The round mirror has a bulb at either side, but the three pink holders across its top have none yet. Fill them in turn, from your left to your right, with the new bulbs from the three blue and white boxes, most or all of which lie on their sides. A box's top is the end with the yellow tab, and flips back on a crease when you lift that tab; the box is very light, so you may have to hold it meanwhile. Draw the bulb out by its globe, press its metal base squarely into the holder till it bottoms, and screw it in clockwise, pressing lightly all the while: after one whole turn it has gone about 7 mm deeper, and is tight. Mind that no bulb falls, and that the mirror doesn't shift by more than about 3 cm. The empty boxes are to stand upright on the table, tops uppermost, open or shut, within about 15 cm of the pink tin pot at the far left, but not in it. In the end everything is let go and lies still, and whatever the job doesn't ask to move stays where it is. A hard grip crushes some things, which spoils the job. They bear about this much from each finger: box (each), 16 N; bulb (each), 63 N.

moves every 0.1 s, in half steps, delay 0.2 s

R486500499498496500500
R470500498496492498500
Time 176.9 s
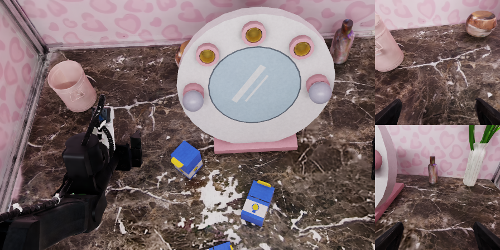C561 R580689334494518598600498506092 L434699351508549587599505488092

R441498494494486498500
R421494494494482496500
R421494492494482496500
R421500492490482495495
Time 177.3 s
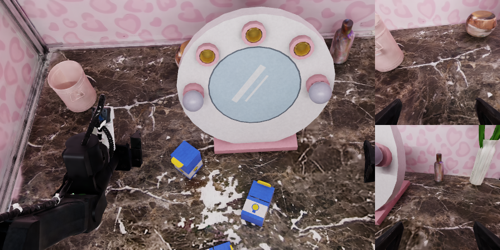C561 R574690333489521597599498512092 L434699351508549587599505488092

R423500493490484495495
R417496496490482495495
R444496500494488494500
R446496500492488495500
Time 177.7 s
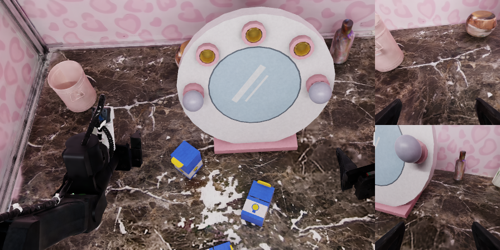C561 R559690331476525594597498525088 L434699351508549587599505488092

R438496498492488495500
R417492496492482495500
R440490498496488496500
R444492498494488496495
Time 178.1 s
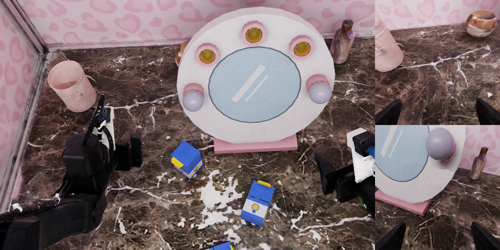C561 R548691330468531590594497534086 L434699351508549587599505488092

R438494496494486496495
R416492496492482497500
R438494498494486496500
R440502498492488497495
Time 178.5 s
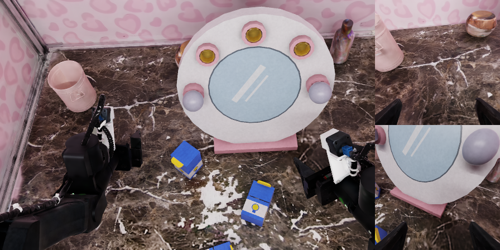C561 R536690329460534585590497543082 L434699351508549587599505488092

R434506497490486497495
R413502494488482497500
R436498497492486499500
R438500496492488497500
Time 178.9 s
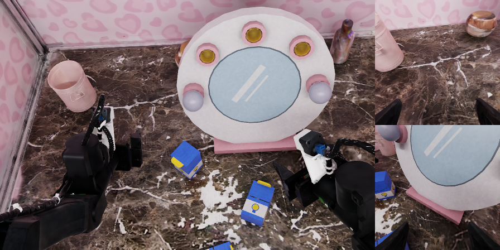C561 R525690327453538580585497552078 L434699351508549587599505488092

R431510495490486497500
R411510494488482497500
R436506497492488499500
R440510498492488497500
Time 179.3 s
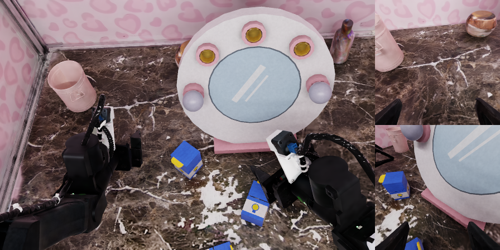C561 R513690326447542573580497560078 L434699351508549587599505488092

R434520497494488496500
R416526498492484497500
R436520497494488496500
R446514500496492498500
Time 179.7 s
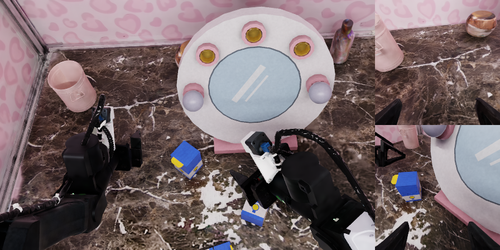C561 R502693326442546567575498566078 L434699351508549587599505488092

R450510500498492498500
R446514500498492498500
R452514499498492498500
R462512501498494498500
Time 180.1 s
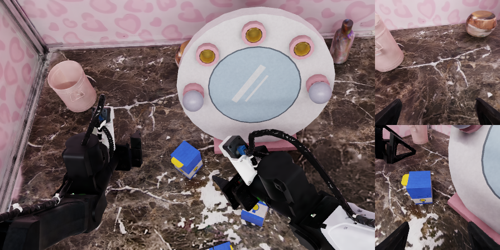C561 R493696325439549562571498570078 L434699351508549587599505488092

R468508502
R476504502
R478504500500496500500
R478504502
